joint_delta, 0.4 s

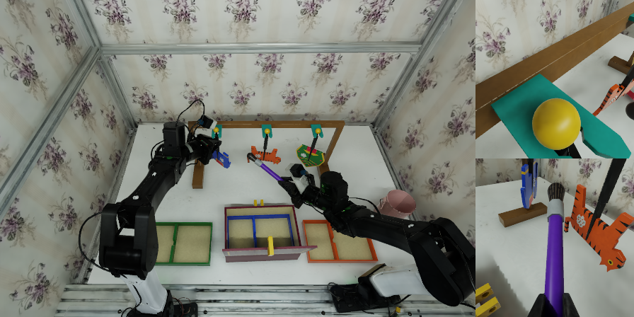R joints 23 80 29 31 -18 -12, 342 -102 158, 71 63 -31, 69 -72 11, 15. L joints -11 104 77 -2 36 17, 481 109 224, 59 -71 -38, -77 -64 1, 12. Camera -109 95 891, 61 -6 -79, -10 -99 0

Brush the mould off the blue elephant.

R500500500500500500485 L543614685265705716488
